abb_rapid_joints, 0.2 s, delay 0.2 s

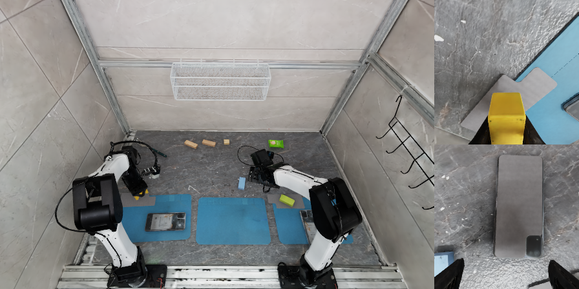R joints 24 101 62 -27 19 35, 387 -194 57, 47 -15 -87, -27 -96 2, 92. L joints 11 103 70 -59 0 59, 311 366 52, -3 -1 -100, -74 -67 3, 28. Camera -133 31 891, 66 -1 -75, 1 -100 1
T_ROB_R: MoveAbsJ [24.3,101.5,62.5,-27.4,18.8,35.2], vmax, fine, tool0;
T_ROB_R: g_MoveTo 91.8;
T_ROB_L: MoveAbsJ [10.7,102.6,70.0,-58.7,0.0,59.1], vmax, fine, tool0;
T_ROB_L: g_MoveTo 28.2;

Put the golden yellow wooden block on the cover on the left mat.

T_ROB_R: MoveAbsJ [22.2,100.5,54.1,-7.5,25.1,30.8], vmax, fine, tool0;
T_ROB_R: g_MoveTo 92.6;
T_ROB_L: MoveAbsJ [13.3,100.8,64.6,-53.8,-0.3,72.5], vmax, fine, tool0;
T_ROB_L: g_MoveTo 17.0;
